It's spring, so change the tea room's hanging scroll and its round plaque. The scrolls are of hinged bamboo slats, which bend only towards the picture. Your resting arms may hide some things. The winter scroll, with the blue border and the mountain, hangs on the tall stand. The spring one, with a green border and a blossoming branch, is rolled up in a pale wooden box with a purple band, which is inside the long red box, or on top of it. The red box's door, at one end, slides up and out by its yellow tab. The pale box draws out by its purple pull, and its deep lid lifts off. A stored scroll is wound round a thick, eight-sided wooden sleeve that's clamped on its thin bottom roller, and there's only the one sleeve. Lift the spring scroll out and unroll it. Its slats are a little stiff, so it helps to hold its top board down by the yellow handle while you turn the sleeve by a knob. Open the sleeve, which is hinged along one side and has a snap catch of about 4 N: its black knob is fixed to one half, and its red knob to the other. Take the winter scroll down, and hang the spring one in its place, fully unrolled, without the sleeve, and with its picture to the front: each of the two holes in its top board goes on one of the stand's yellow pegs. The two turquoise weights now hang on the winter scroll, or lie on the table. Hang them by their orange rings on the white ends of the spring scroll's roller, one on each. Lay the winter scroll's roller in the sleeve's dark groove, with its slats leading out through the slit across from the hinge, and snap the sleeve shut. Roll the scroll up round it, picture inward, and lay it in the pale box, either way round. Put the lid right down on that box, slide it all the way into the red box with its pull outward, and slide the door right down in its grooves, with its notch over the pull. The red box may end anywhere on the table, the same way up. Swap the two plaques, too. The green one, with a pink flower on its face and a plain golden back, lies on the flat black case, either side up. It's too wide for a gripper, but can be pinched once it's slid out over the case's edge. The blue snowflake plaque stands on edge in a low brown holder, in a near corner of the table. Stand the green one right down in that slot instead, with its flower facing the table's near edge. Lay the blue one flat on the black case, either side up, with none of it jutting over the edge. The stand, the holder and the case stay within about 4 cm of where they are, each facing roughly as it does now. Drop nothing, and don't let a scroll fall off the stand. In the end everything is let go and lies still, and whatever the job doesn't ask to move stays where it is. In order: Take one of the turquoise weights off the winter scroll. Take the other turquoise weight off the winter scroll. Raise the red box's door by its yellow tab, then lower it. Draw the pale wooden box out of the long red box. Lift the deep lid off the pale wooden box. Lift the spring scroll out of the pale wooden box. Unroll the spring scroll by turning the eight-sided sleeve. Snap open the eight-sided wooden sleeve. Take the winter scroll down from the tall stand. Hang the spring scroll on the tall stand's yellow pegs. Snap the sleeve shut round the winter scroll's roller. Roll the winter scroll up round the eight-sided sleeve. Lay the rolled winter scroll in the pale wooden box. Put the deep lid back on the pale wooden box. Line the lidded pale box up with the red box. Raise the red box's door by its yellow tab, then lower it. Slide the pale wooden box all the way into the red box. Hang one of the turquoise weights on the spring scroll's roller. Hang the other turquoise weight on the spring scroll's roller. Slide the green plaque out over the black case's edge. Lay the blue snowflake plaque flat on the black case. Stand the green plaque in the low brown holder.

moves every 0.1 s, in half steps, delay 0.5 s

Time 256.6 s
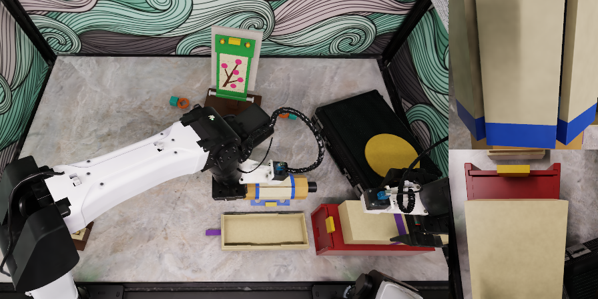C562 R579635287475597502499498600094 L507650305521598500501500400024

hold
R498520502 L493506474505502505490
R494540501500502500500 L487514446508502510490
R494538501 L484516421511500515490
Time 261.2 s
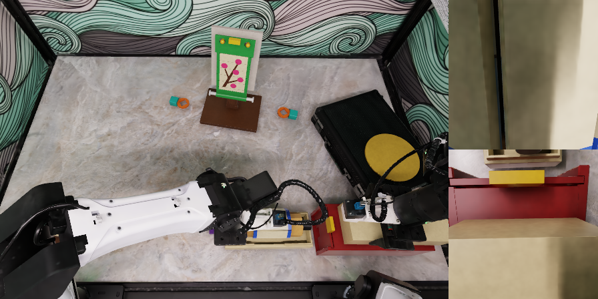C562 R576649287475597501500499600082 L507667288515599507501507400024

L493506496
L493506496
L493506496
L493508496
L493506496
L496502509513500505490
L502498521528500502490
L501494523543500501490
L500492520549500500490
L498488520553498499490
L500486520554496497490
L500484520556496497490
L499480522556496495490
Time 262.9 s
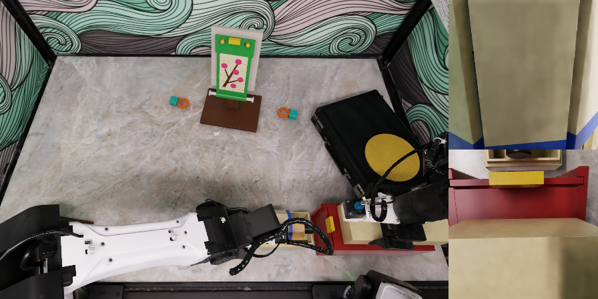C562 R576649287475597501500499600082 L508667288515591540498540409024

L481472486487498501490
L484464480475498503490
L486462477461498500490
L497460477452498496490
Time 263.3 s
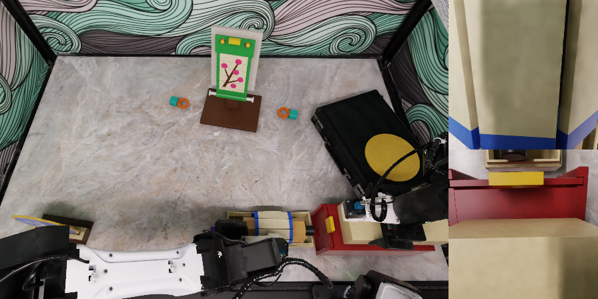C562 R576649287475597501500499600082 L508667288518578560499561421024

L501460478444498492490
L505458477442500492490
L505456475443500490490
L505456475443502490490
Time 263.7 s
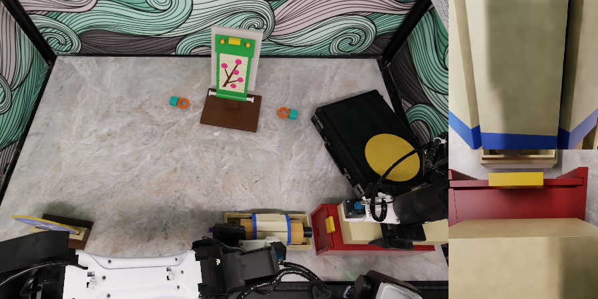C562 R576649287475597501500499600082 L506667287516578560498561421024

L512456484450502487490
L517454495458502487490
L525454505464502486490
L529452508471502484490
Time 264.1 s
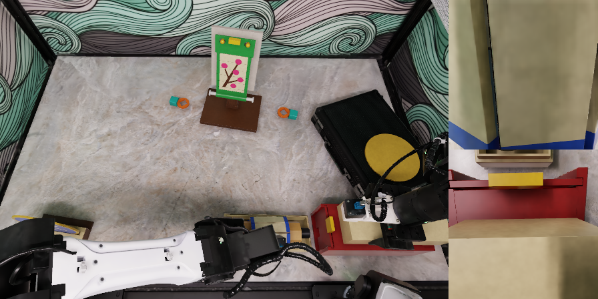C562 R576649287475597501500499600082 L505666284512592536500537407024

L529452506481502482490
L528452504490502481490
L530452504496502481490
L531452507498500481490
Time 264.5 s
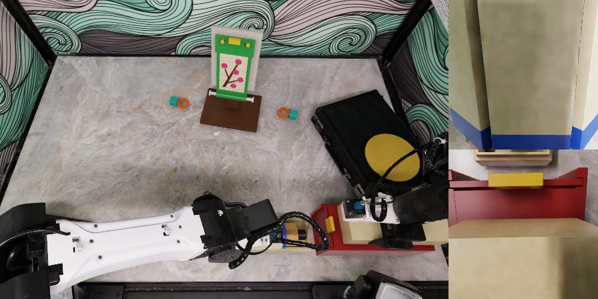C562 R576649287475597502500499600082 L503666283510598517500517402024

L531452509498500481490
L529456510500500482490
L519464508501500486490
L511472506502500490490
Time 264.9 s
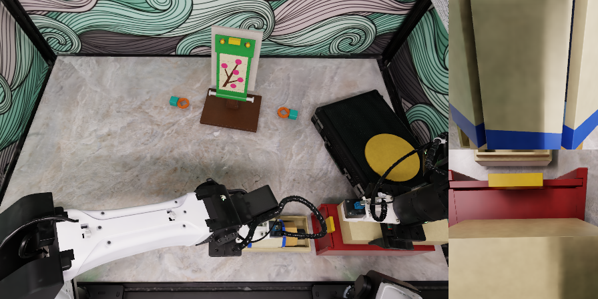C562 R576649287474597502500499600082 L503666283509599508500508400024

L507478504502500492490
L505486503503500495490
L502494502
hold
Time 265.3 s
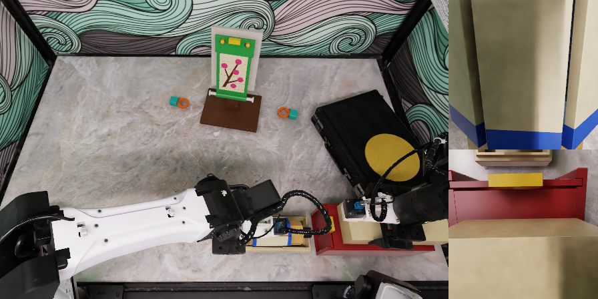C562 R576649287474597502500499600082 L506663283513599506501506400024

hold
hold
hold
hold
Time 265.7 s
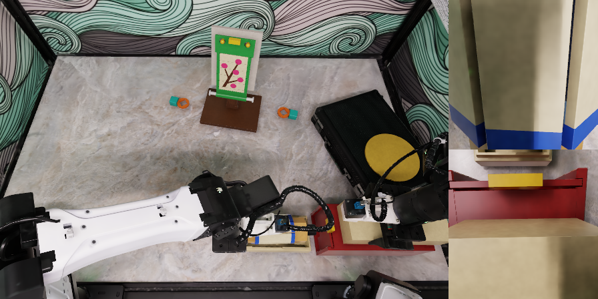C562 R576649287474597502500499600082 L507660284517598506501506400024

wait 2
L500504502
L498504500
L498504500
L498504500
L498504500
L498504498
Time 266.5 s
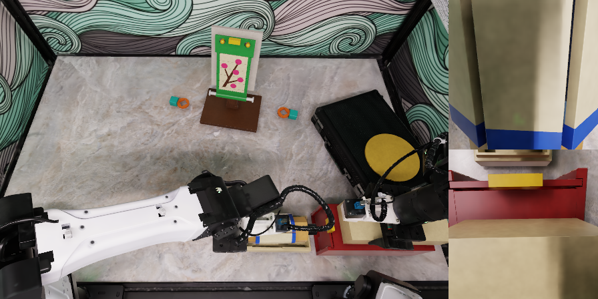C562 R576649287474597502500499600082 L507660284518598507501507400024

L498504498
L494502489497502504490
L490500481498504508490
L486504477498506510490
L483506472498508512490
L486514479496506509490
L487522485496504507490
L488524498496502507490
L493524505499502506490
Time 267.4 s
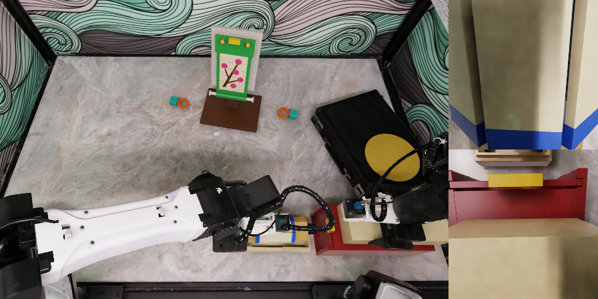C562 R576649287474597502500499600082 L507660283516598507500508400024

L497518505
L498522508
L496526511
L493528513497500505490
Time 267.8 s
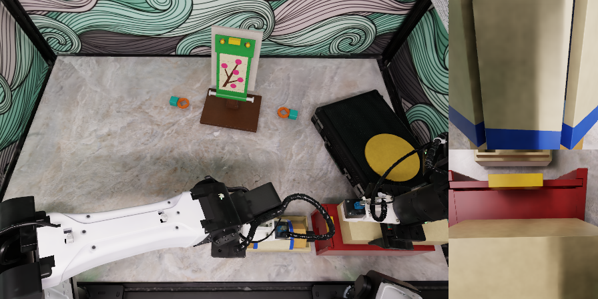C562 R576649287474597502500498600082 L506661281514599506498507400024

L493530515497500505490
L493528515497500505490
L494528511497500505490
L494524507497500505490
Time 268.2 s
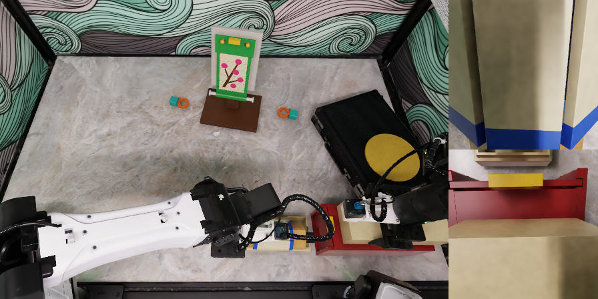C562 R576649287474597502500498600082 L506661282515599507496508400024

L493522503497500505490
L494520501497500505490
L494520501497500505490
L492520500496500507490
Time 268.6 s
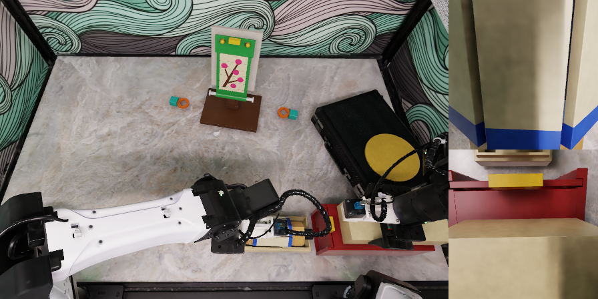C562 R576649287474597502500498600082 L506663284515599507497508400024

L492520500494500507490
L492518500497500505490
L494508501
hold
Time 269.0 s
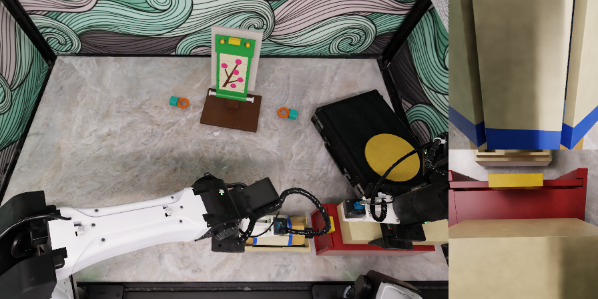C562 R576649287474597502500498600082 L506663284515599507497508400024

hold
hold
L498504502
L497508504
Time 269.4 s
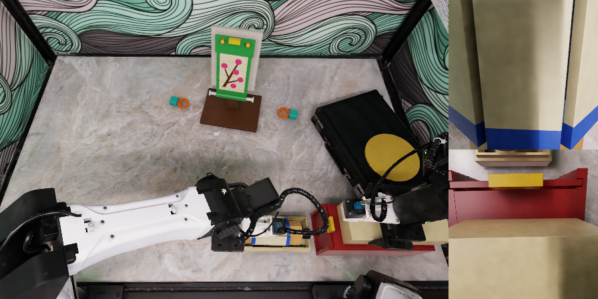C562 R576649287474597502500498600082 L505666285512599506497507400024

L497512505
L501516506
L506516509
L510518510498500498490
L510514510
L507514506503500496490
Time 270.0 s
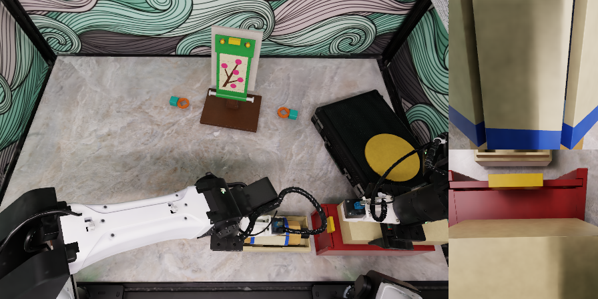C562 R576649287474597502500498600082 L505666285512599506496507400024

L502518502507498495490
L500520502507498495490
L498514502507498497490
L497508504
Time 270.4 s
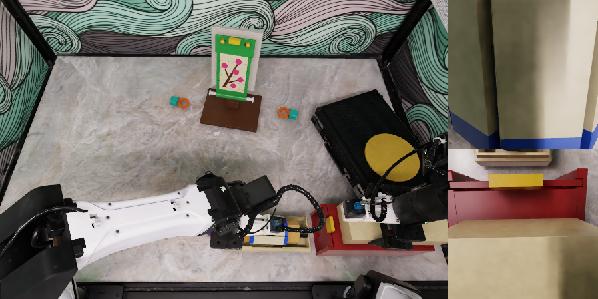C562 R576649287474597502500498600082 L505668286513599506496506400024

L497508504
L497508504
L497508504
L497508504
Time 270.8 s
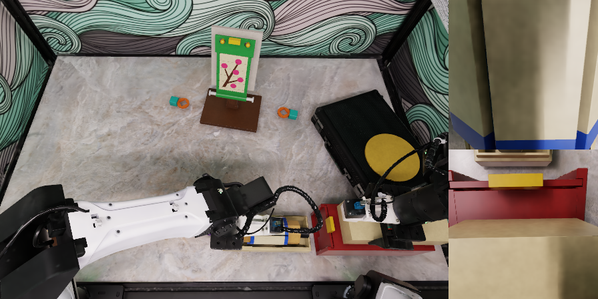C562 R576649287474597502500498600082 L506670286516599506496507400024

L497508504
L497508504
L497508505
L495508505
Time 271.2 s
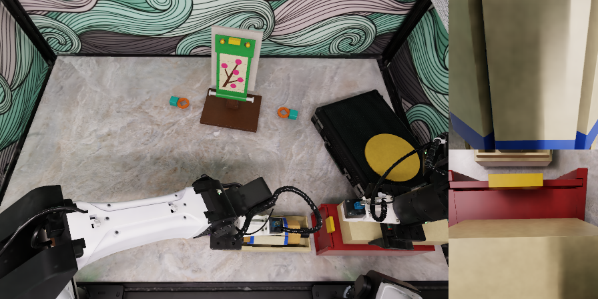C562 R576649287474597502500498600082 L506670286517598506496507400024

L495508505
L497508505
L497508505
L497508504
L496504509507498504490
L497502516511498504490
L495500522515498505490
L496504518520496504490
L495508513523496505490
L495508513522496505490
L493508513514496503490
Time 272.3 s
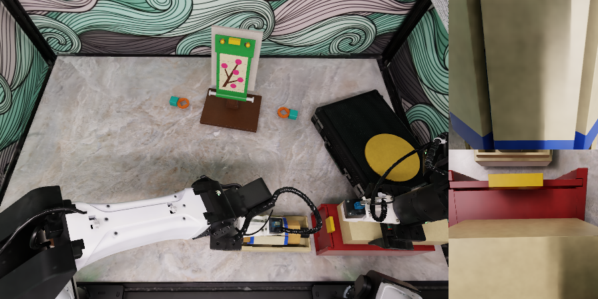C562 R576649287474597502500498600082 L506670286517598507496508400024

L496510511507496504490
L496510509505498503490
L496510509505498503490
L496510509505498503490
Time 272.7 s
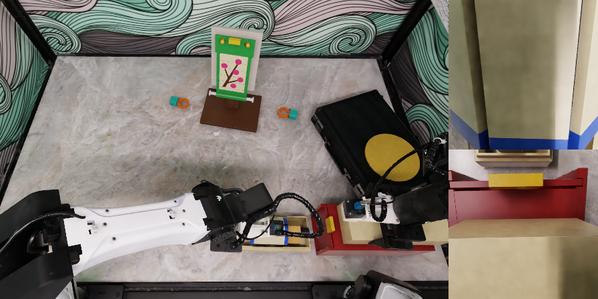C562 R576649287474597502500498600082 L506669287516598515495516401024

L496510509505498503490
L496510509505498503490
L496510509505498503490
L496510509505498503490
L496510509505498503490
L496510509505498503490
L496510509505498503490
L493508505502498502490
L492506500497498504490
L494502501493498503490
L495498503489498504490
L497500505489498504490
L496500511491498504490
L496500509493498503490
L496500509
L496504509499498504490
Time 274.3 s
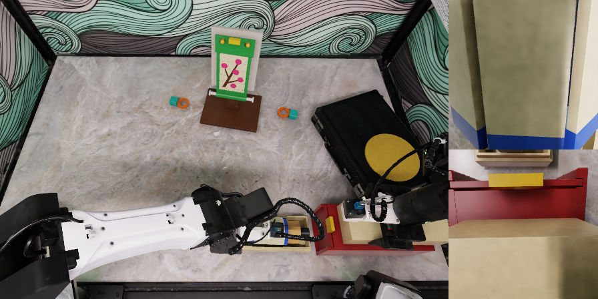C562 R576649287474597502500499600082 L506669287516597516495517402024

L496510509501498504490
L496510509
L496510509
L496510509
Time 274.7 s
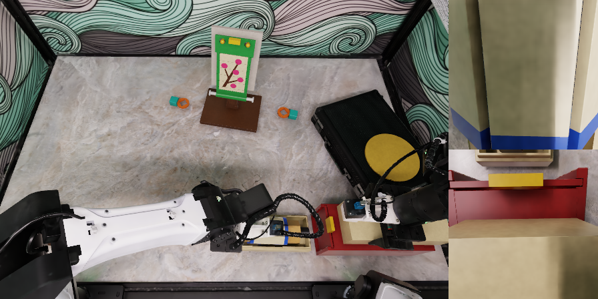C562 R576649287474597502500499600082 L506669287516598513496514401024

L496510509
L496510509
L496508509
L496508509
L496508509
L496508509
L496508509
L496508509
L496508509
L496508509
L497506505502500502490
L500502502500500500490
L500502502500500500514
L500502502500500500514
L500502502500500500513
L498504491
L498504489
L500504490
L498494489
L496482489
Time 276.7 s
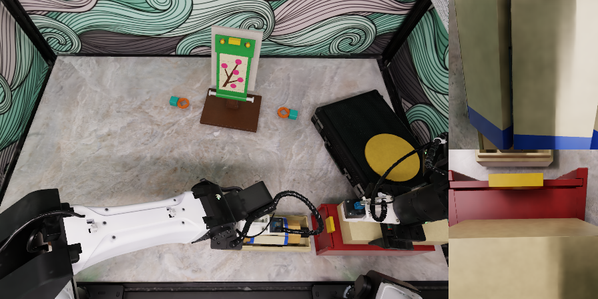C562 R576649287474597502500499600082 L506669288516598515497515401037

L496472491
L494462489
L498434491
L502410492
L502390492
L498380491
L492402490
L486432487
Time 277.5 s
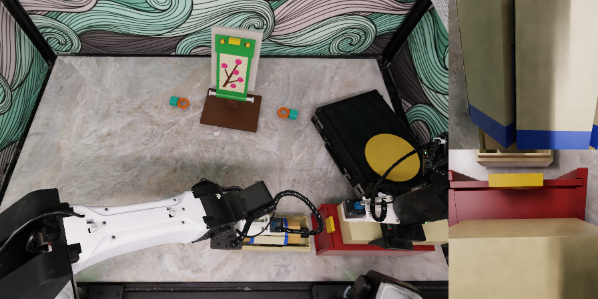C562 R576649287474597502500499600082 L505668288514598514496515401037

L482460486
L486468487
L492466490
L496466491
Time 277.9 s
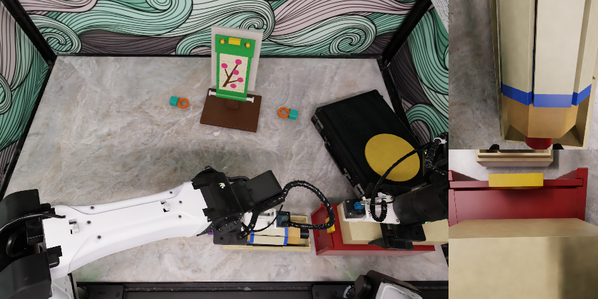C562 R576649287474597502500499600082 L508656289516598514496515401037

L497466493
L501472496
L503484496
L503498496
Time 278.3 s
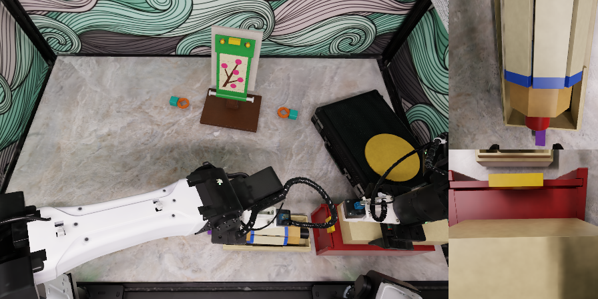C562 R576649287474597502500499600082 L506655288514598513496514401037

L501504496
L502504498
L502504498
L502504498
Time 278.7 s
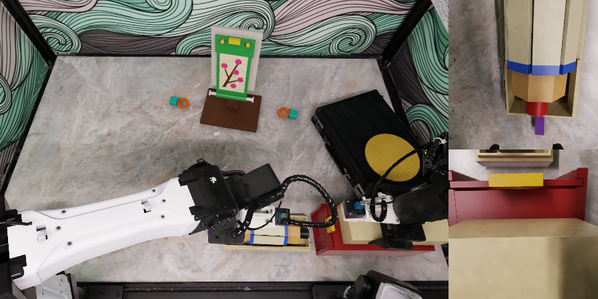C562 R576649287474597502500499600082 L505651288516598514496515401037

L502504500
hold
hold
hold
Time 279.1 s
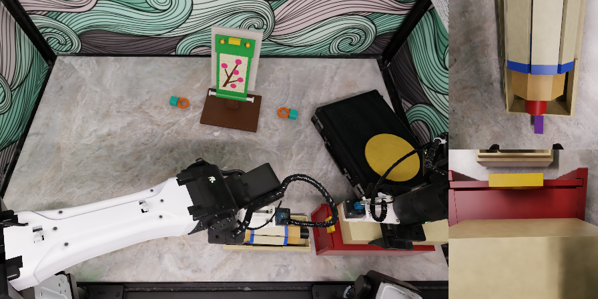C562 R576649287474597502500499600082 L505651288516598513496514401037

hold
R499470494 L466476478497500495522
R499438487 L431450457491500492522
R486436509501498496490 L411436447490500490532
R469448530501498494490 L413430449490500488522
R455470542495498493490 L420446453489500492511
R466484536495506497490 L436476466488500499500
R457490538499510496490 L433480468487498501515
R443494539503512495490 L429474467488498499515
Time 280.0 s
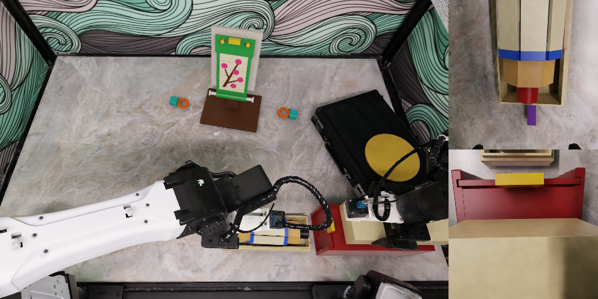C562 R576645287476597502500498600082 L501647284518598512496513401063

R424494549506508493490 L420462461488500498508
R445492546507512495490 L437470470490500498500
R444492543511514498490 L442470476490502500500
R433492535513514499490 L445468480488502499500
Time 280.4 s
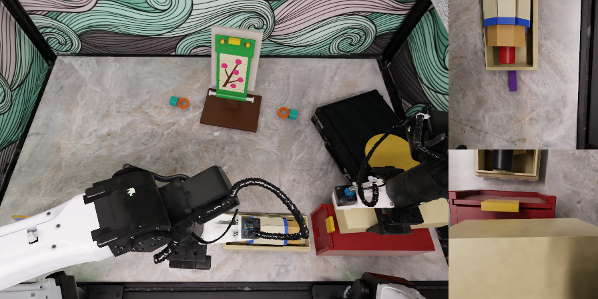C562 R570640292480598499496500600082 L490636277526596508497509400086

R413492533513510499490 L444452482488502498500
R406492529512512501490 L460456486493504494500
R407490525514514503490 L474474486495506497500
R408490521515516505490 L484498488496506501500
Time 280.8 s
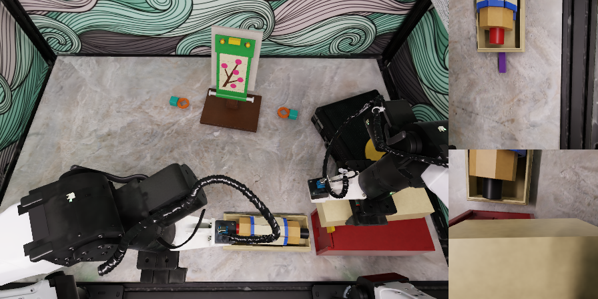C562 R561640295485599498493501600082 L483629273530595505498506400093

R405488513514516509490 L489504494
R404488509514516511490 L492502498
R403488504512514511490 L492502498
R402488498512514513490 L494502501
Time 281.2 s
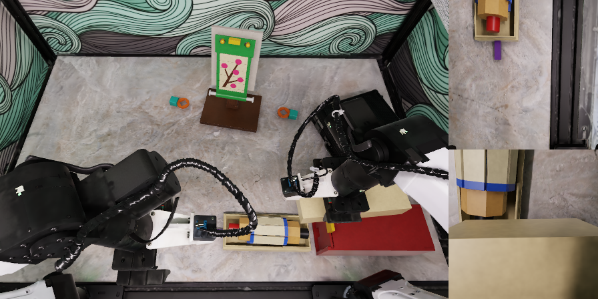C562 R547641297488599501492498600082 L476622271532595501499502400093

R401486494511514515490 L496502499
R400486489511514517490 L496502499
R404494480510512519490 L496502499
R413502476508512518490
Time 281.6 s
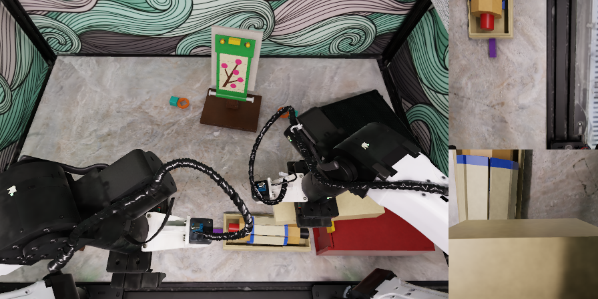C562 R534641294488599506494493600082 L475623271531595500498501400093

R426506472507512518490
R448510483503512513490
R466522497504510511490
R476530507502510509490
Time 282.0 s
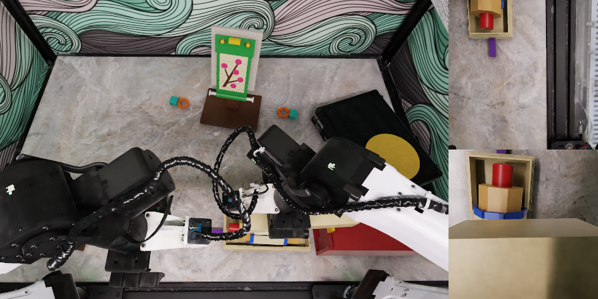C562 R521640290485598509495490599082 L475622271532595500497501400093

R480536508502506509490
R478530508502504509490
R476524507502502509490
R476518507504502509490
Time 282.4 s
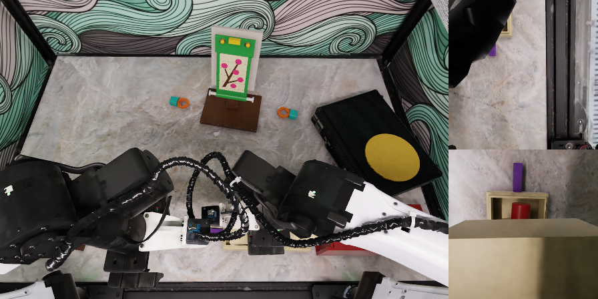C562 R514641285481598511497488599082 L475623271531595500497501400093

R478518508502500509490
R480520506502500509490
R480520506502500509490
R480514506502500509490
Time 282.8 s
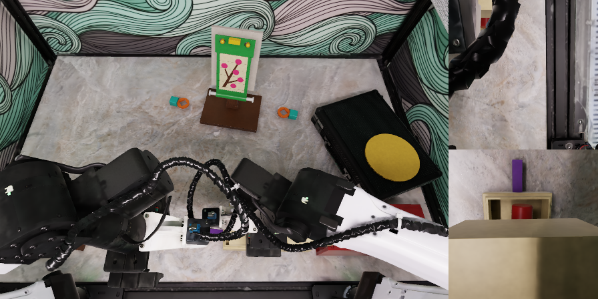C562 R514647285482598511500489599082 L475623271531595500497500400093

R478508506502500509490
R478504506502500509490
R481504504501500506490
R483504503
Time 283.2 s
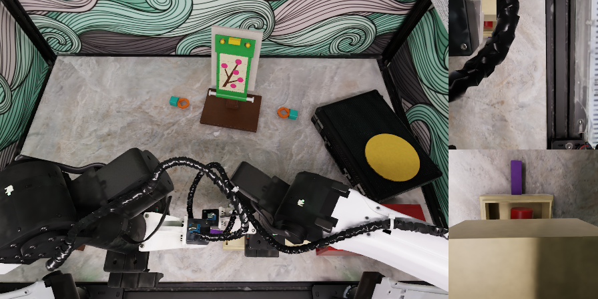C562 R514650285482598512500488599082 L475623271531595500497500400093

R483504503
R485502503
R489500502
R494500501
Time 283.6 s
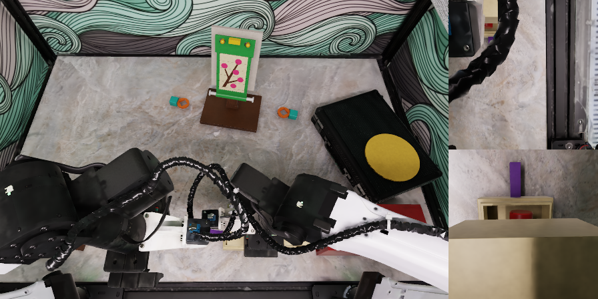C562 R513650285481597512500487599082 L475623271531595500497500400093

hold
hold
hold
hold
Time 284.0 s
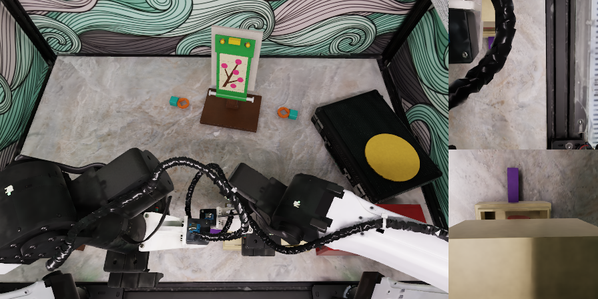C562 R512650286480597513500487599082 L475623271531595500497500400093

R489516492
R478530487500498500490
R482544488
R491548496
R495530505
R492510509
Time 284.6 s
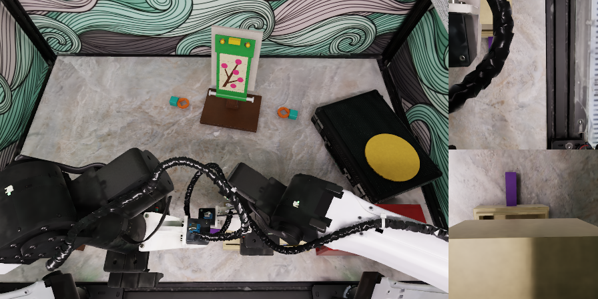C562 R511651286479597513500487599082 L475623271531595500497500400093

R492514511
R492524511
R492524511
R492524511
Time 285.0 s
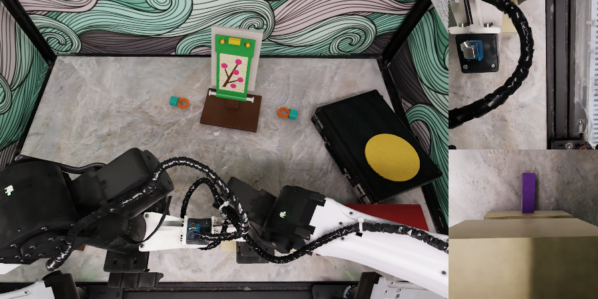C562 R510658283481597511499488599082 L475623271531595499497500400093

R492522509
R492522509
R496522509
R502522509
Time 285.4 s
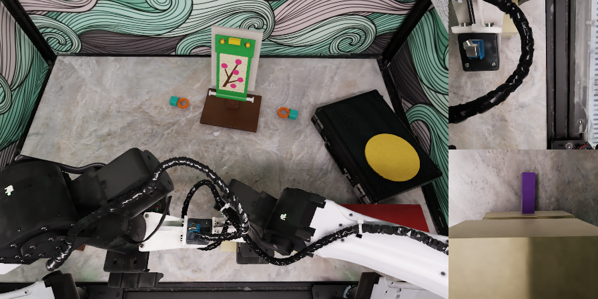C562 R510658283480597512500487599082 L475623271531595499497500400093

R504522509
R507522508
R507522508500498502490
R509524506
R509524506499498504490
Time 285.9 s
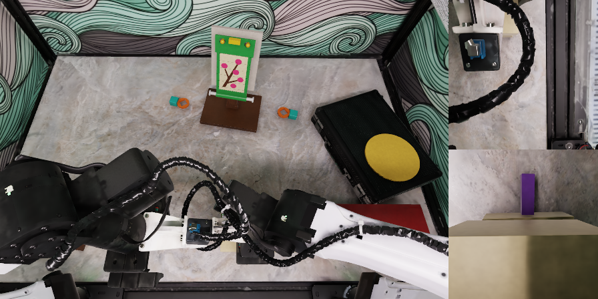C562 R510659283479597513500487599082 L475623271531595499497500400093

R511524506
R511526506497498504490
R511526506
R511528508
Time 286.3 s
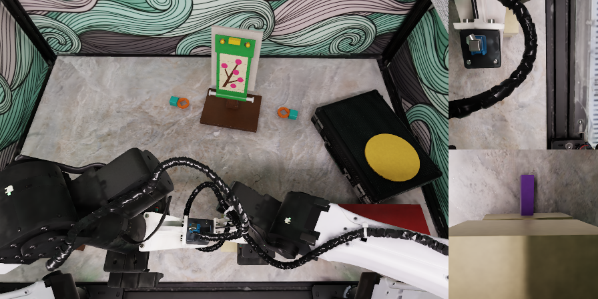C562 R510659283477596514500486599082 L475623271531595499497500400093

R512528511
R512528513
R511528515
R510530510497498495490
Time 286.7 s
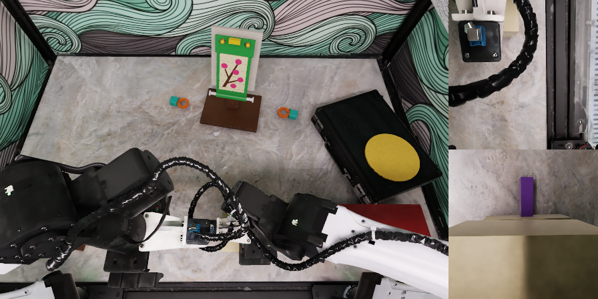C562 R510658283473595514500486599082 L475623271531595499497500400093

R511530504493498494490
R504508503494496501490
R505502505492498500490
R505504507488498499490
